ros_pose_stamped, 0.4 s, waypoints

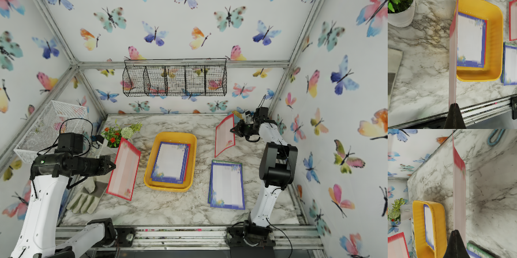R 484 -275 150, 46 62 -63, -11 -66 -74, 1. L 209 263 270, 42 -33 -85, -6 -94 34, 1. Camera -120 -65 901, 63 0 -77, -1 -100 -1
right_pose: {position: {x: 0.4841, y: -0.2747, z: 0.1503}, orientation: {x: -0.891, y: 0.147, z: -0.194, w: 0.383}}
right_gripper: {position: 0.0008}
left_pose: {position: {x: 0.2085, y: 0.2632, z: 0.2701}, orientation: {x: 0.961, y: 0.006, z: 0.217, w: 0.174}}
left_gripper: {position: 0.0005}

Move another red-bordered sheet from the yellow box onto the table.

right_pose: {position: {x: 0.4904, y: -0.3291, z: 0.0752}, orientation: {x: -0.923, y: 0.130, z: -0.194, w: 0.305}}
right_gripper: {position: 0.0000}
left_pose: {position: {x: 0.2086, y: 0.2632, z: 0.2702}, orientation: {x: 0.961, y: 0.005, z: 0.217, w: 0.174}}
left_gripper: {position: 0.0000}
